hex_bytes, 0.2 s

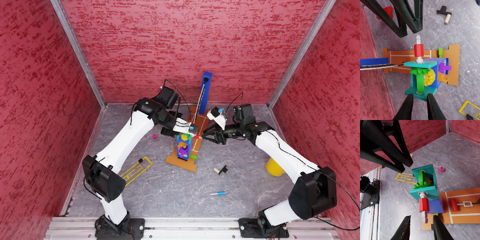R 120 644 451, -87 46 16, 33 31 89, 28. L 11 622 458, 48 84 24, -33 42 -84, 18. Camera 893, 1 77 64, 100 -1 0

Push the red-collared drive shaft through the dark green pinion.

8017F48477D17CD769AFC800800800800800800CF1
